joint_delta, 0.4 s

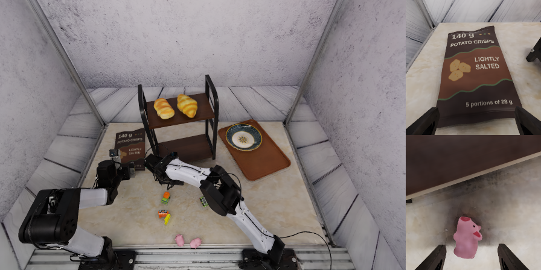R joints 56 138 115 -56 21 58, 340 80 34, 39 -6 -92, -10 -100 3, 60. L joints 2 89 25 34 -5 -1, 388 333 86, 87 11 -48, 11 -99 -4, 87. Camera -130 -59 886, 66 0 -75, -1 -100 -1

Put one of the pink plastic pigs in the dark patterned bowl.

R494516508528505492498
